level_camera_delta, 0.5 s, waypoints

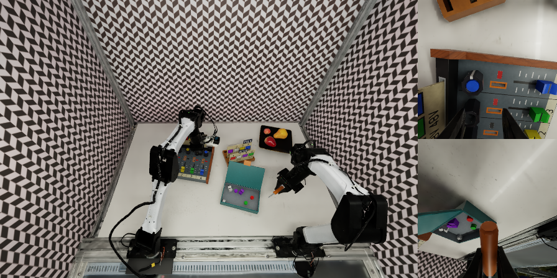R 312 758 332, -35 93 -12, 55 10 -83, 15. L -42 777 562, 21 98 -2, -7 -1 -100, 41. Camera 879, 0 77 64, 100 0 0

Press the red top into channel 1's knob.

R563456509580428465485 L618463390501524502501
